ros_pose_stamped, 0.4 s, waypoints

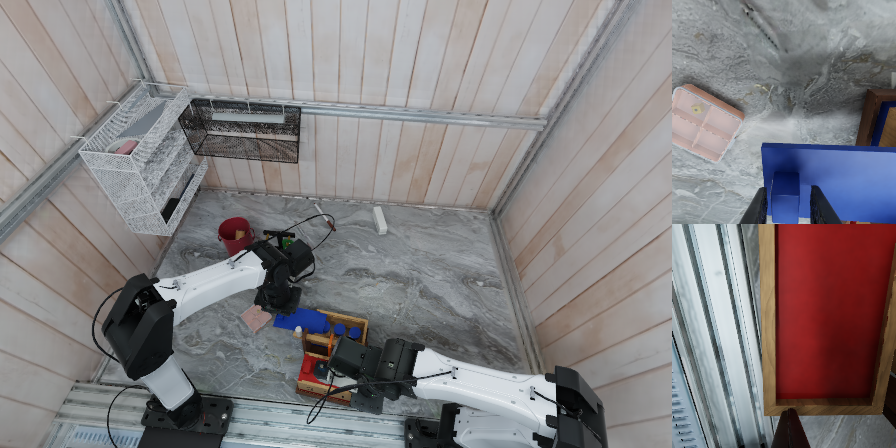R 69 -90 102, 6 19 -98, 99 -13 4, 0. L 236 117 102, 1 1 -100, -13 -99 -1, 27. Camera -106 -41 880, 64 4 -77, 9 -100 2
right_pose: {position: {x: 0.0695, y: -0.0897, z: 0.1017}, orientation: {x: -0.748, y: -0.656, z: -0.085, w: 0.049}}
right_gripper: {position: 0.0000}
left_pose: {position: {x: 0.2359, y: 0.1170, z: 0.1016}, orientation: {x: -0.998, y: 0.063, z: -0.007, w: 0.006}}
left_gripper: {position: 0.0270}

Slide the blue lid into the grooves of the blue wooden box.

right_pose: {position: {x: 0.0713, y: -0.0859, z: 0.0943}, orientation: {x: -0.748, y: -0.655, z: -0.090, w: 0.052}}
left_pose: {position: {x: 0.2334, y: 0.1179, z: 0.0973}, orientation: {x: -0.998, y: 0.061, z: -0.004, w: -0.001}}
left_gripper: {position: 0.0262}
